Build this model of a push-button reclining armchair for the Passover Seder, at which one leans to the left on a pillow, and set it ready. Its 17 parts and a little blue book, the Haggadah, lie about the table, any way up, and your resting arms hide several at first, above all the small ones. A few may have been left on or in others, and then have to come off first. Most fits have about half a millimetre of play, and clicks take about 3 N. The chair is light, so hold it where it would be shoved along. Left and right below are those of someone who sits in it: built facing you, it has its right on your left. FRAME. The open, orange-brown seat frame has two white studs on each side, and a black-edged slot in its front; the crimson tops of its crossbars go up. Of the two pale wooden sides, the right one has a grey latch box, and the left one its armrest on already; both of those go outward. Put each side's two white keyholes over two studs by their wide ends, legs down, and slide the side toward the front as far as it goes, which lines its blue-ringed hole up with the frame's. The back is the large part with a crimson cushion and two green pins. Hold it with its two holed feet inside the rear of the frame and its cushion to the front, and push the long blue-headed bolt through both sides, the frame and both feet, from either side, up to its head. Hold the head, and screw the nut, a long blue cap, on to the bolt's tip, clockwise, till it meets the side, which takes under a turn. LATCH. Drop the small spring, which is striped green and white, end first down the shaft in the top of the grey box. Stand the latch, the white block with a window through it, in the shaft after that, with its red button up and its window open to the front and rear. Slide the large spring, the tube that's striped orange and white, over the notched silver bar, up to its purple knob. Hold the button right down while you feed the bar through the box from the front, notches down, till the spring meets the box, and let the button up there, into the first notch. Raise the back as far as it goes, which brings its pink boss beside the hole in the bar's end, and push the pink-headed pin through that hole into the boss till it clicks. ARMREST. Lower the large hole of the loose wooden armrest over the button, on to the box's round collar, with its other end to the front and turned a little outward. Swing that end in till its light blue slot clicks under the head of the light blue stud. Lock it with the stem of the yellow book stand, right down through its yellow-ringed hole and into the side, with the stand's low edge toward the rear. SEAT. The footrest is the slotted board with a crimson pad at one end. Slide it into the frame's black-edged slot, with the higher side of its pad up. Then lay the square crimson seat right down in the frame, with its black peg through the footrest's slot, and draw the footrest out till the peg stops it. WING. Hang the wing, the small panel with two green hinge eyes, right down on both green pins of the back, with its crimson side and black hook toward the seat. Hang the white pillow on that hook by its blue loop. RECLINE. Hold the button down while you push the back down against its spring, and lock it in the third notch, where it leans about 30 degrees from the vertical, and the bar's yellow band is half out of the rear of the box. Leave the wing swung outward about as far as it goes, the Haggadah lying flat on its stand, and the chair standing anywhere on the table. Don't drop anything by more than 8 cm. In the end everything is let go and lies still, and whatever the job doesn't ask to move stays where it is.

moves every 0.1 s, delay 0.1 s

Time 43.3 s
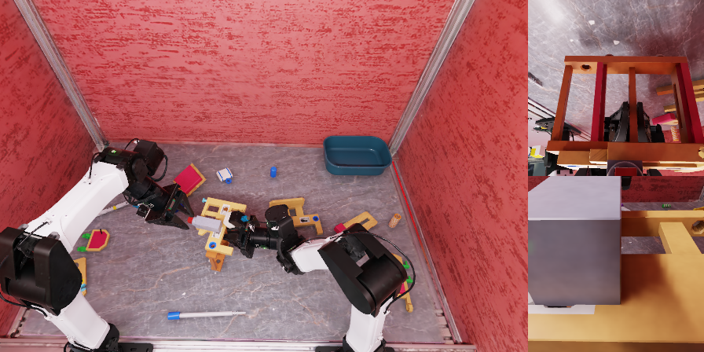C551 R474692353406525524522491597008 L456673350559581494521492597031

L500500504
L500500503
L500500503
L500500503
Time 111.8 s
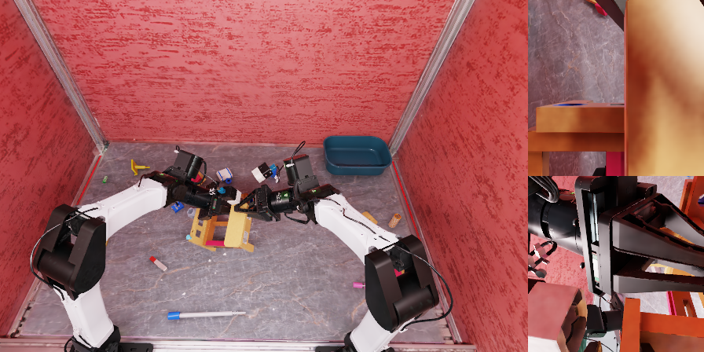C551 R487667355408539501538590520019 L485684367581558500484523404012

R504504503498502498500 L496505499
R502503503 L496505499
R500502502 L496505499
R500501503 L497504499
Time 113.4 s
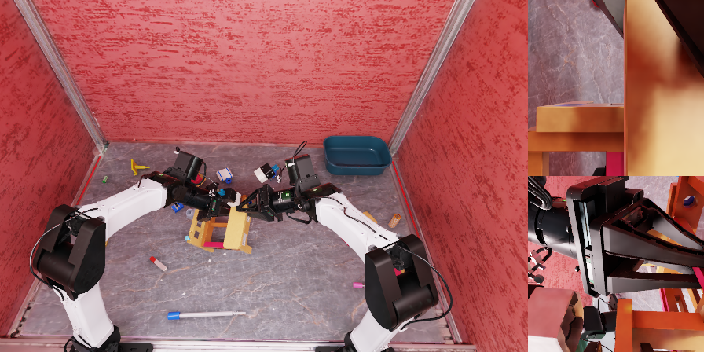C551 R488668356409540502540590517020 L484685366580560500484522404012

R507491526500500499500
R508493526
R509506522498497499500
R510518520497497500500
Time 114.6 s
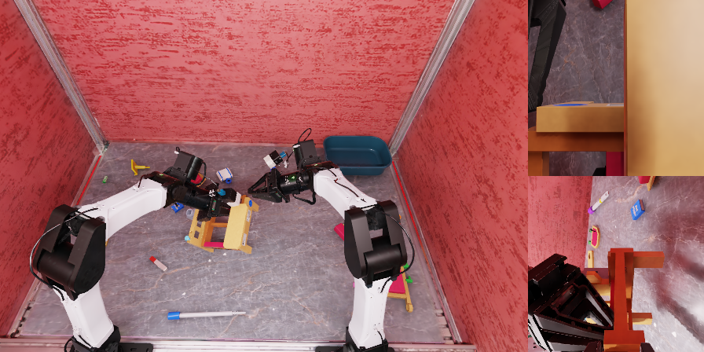C551 R494679378410544503544588517020 L484685366580560500484522404012

R493502496500498503500
R494502493499498502500
R495504489498498502500
R496505486497498502500 L499500502
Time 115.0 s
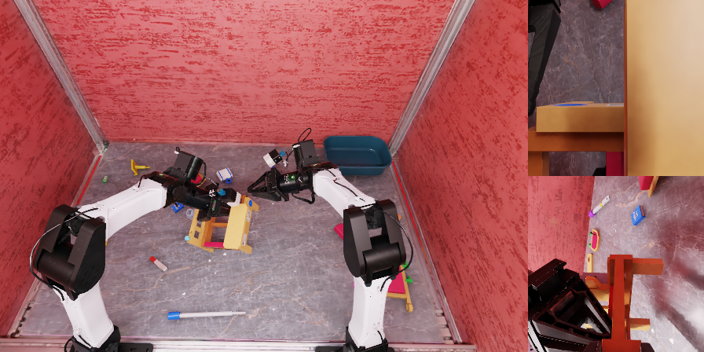C551 R494679379410543505543588519020 L484685366580560500484522404012

R496505484496498502500 L498500503501499500490
R495501484497498502500 L498499504
R494496484497497502500 L497499506
R494494485497497503500 L497499507502498500490
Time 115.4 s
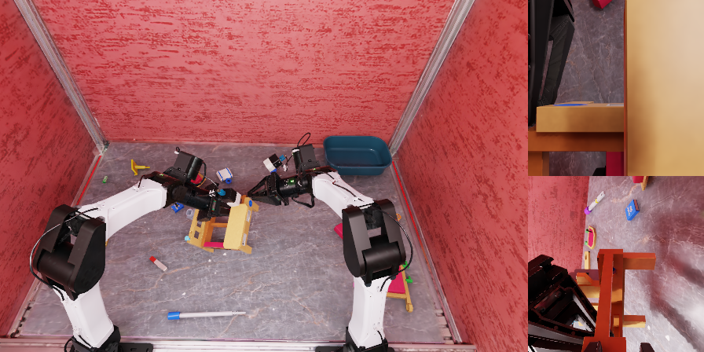C551 R494683377410544503544588517020 L484685366580560500484522404012

R494493485497497503500 L496498507502498500490
R494493485497497503500 L497498507502498500490
R494493485497497503500 L497499507
R495493486498497503500 L497499506
R495492486498497503500 L498498506
R495492486498497503500 L498499506
R495492486498497503500 L498499505
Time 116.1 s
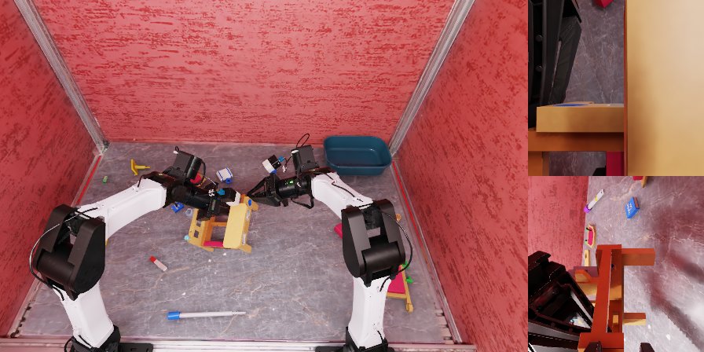C551 R494683377410544503544588517020 L484685367580560501484523404012

R496492487498498502500 L499499504
R497492490498498502500 L500499503
R497494491498498502500 L499499504
R497497493497498501500 L499499504
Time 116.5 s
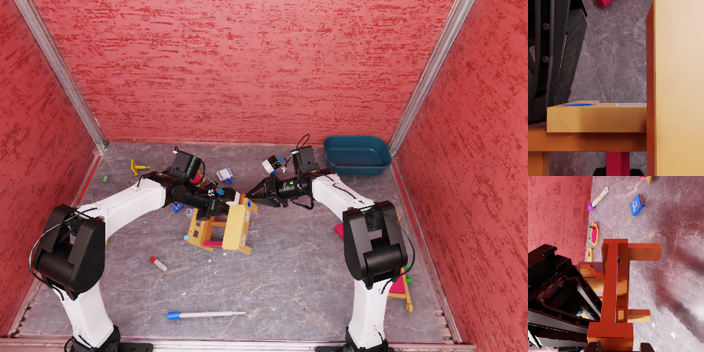C551 R493681375410543503542589518020 L484685367580560501484523404012

R497501494497498501500 L499499504
R498501494497499500500 L499499504
R498501494497499500500 L499499504
R498501494497499500500 L500499504
R498501495497499500500 L500499504
R498501495 L500499504
R498501496 L500499504
R498501496 L500499504
R498501496 L500499504
R498501496 L500499504
R499501496 L500499504
R499501496 L500499503
R499501496 L500499504
R499501496 L500499504
R499500497 L500499504
R499500497 L500498504
R506497500 L500499504
R513494503 L500499504
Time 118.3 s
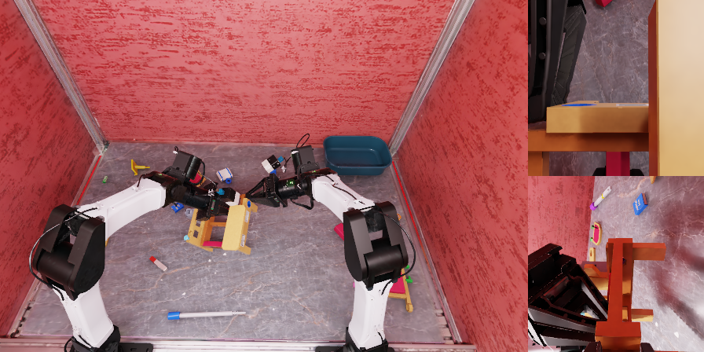C551 R493681375409542502542589517020 L484685367580560501484523404012

R523488507499500500500 L500498504
R531483512 L499499505
R540480515501504495500 L499500504
R546478523506508489500 L502501494
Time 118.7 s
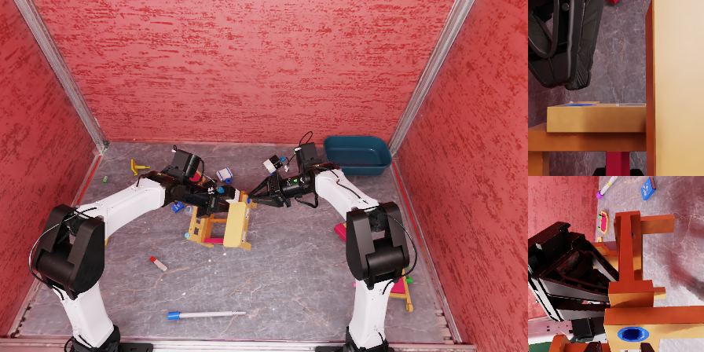C551 R495677372409541497540591513020 L483685370580560505487526404012

R546483528510510487500 L505504485494504500490
R549483523511510484500 L505504483493504500490
R551483518512509481500 L504504484494504500490
R549483517513509480500 L504503486495504500490
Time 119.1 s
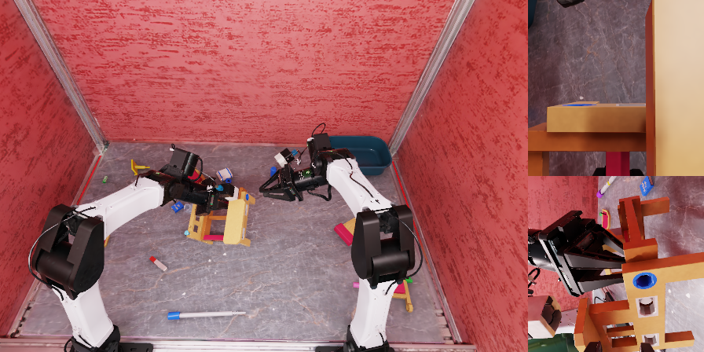C551 R504669372411545497545589508020 L482684372579561508489528405012

R542486507518504481500 L503501489496503499490
R533493496521499481500 L502500493498502499490
R523502491524494484500 L501499497
R516510492525491486500
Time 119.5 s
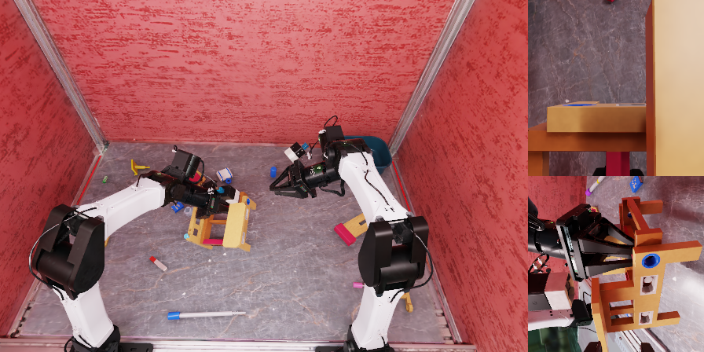C551 R510661367415553500553584515020 L483685369579561504487524404012

R507519493526489489500
R502523497527489492500
R499524500528489494500
R497521504530489497500
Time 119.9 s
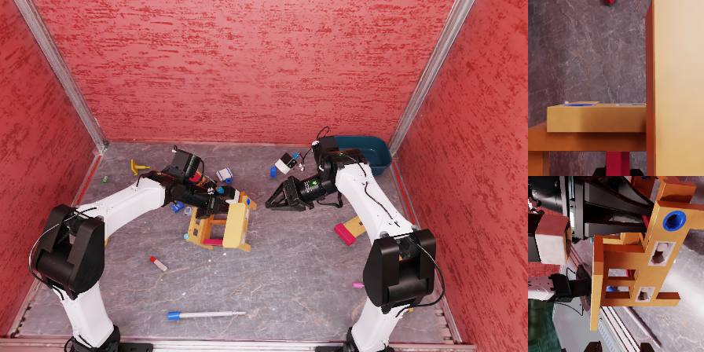C551 R506664355418556493551579533020 L483685369579561504486524404012

R496519506532489498500
R496520505532490500500
R495519504532490501515
R494519503532490502515
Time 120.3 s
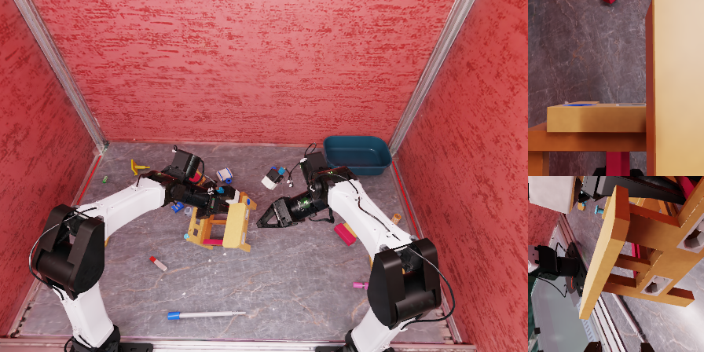C551 R502669346418556489544575550020 L483685369579561504486524404012

R494518503533489504508
R494518503532490505500
R494517502532490506500
R494516501531490507500
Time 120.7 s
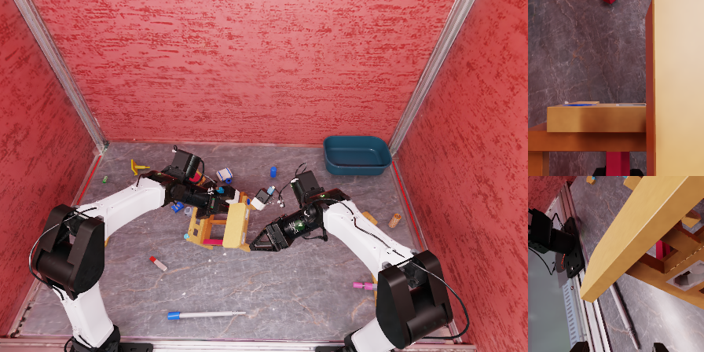C551 R498676335418554484531567567034 L483685369579561504486524404012

R494516499531489508500
R494516499531490509500
R495517497531490509500
R495517497531490509500
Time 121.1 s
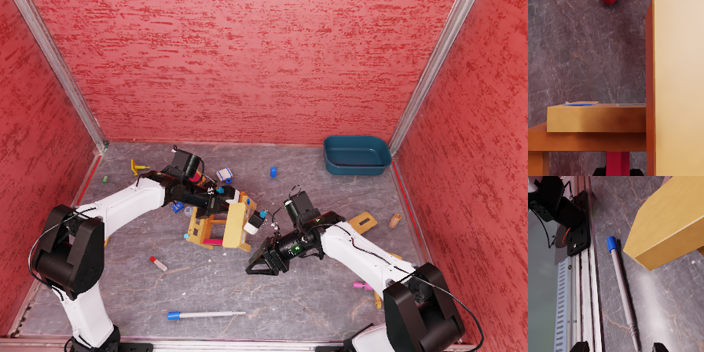C551 R495682324417551478515558580034 L483684369580560504486524404012

R494517497531490509500
R493518497531491509500
R494512509527496507500
R490514511527496505500
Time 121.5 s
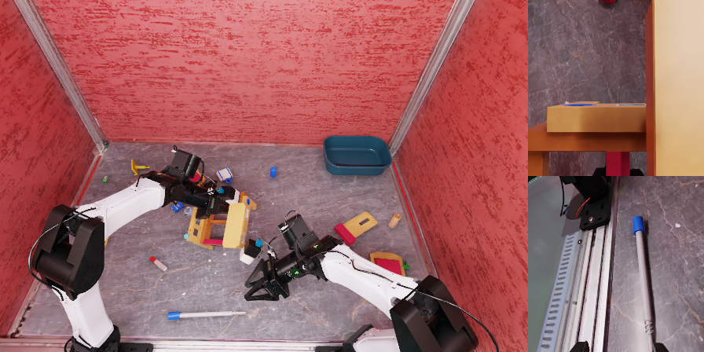C551 R494689311418549471496545589034 L483685369580560504486524404012

R486517511528496503500
R488517513526498502500
R483521516526501497500
R476521520528503495500
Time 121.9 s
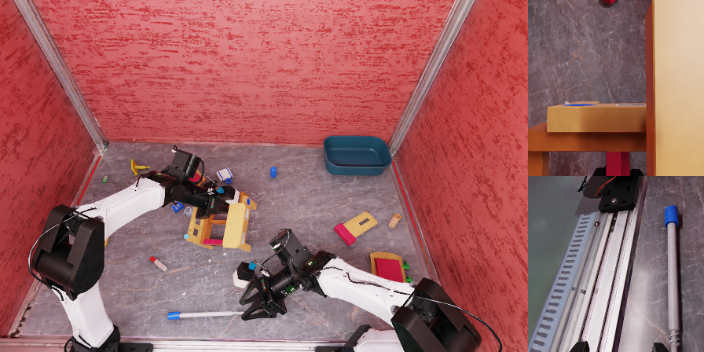C551 R491694301421551465481534592034 L483685369580560504486524404012

R465522523529506490500
R459523531528511487500
R454518540528517486500 L504503498498500502490
R449510544529519489500 L509506496496499503490
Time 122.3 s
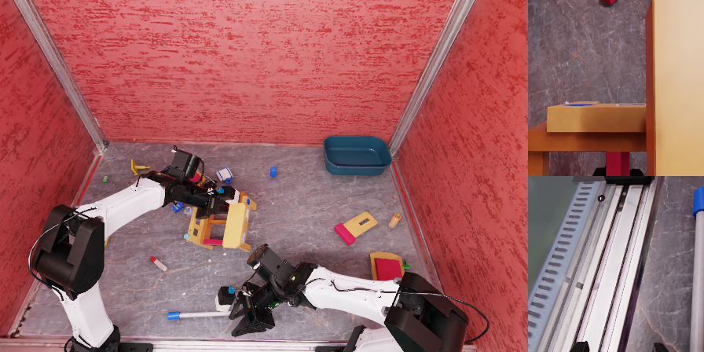C551 R484701294432565466476524594034 L483685368580560504486524404012

R452508544527519493500 L514510496493498507490
R457510543524519496500 L516514498490495510490
R465513544520518499500 L519518501488492514490
R468511544517516502500 L521526503486489517490
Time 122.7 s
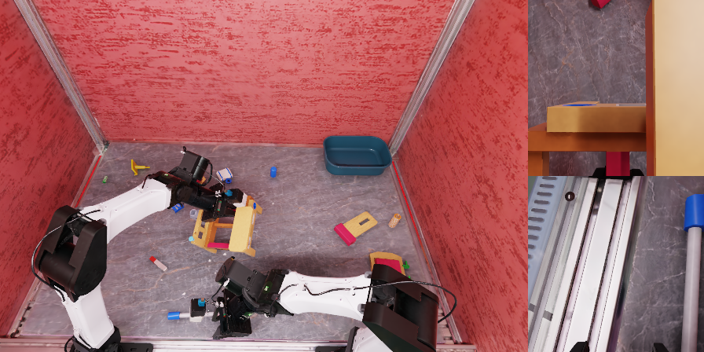C551 R475706294440577478481513597034 L489684365577564501484521404012

R472503545515514505500 L522535501483487521490
R474496544514513507500 L522539499483485524490
R476491541513511508500 L511533501487487519490
R477491540513511508500 L507531500489487519490
